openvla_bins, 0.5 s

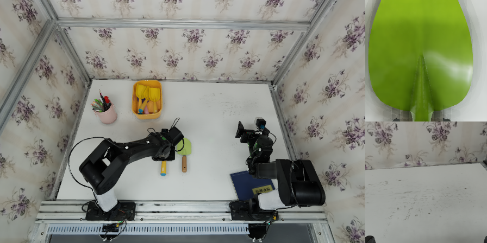R 320 15 941, 4 -75 66, 100 8 3, 89. L -89 169 966, -3 34 94, 100 2 2, 32. Camera 940, 2 -51 -86

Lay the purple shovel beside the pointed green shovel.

128 128 128 128 128 128 255 127 94 86 128 127 127 94
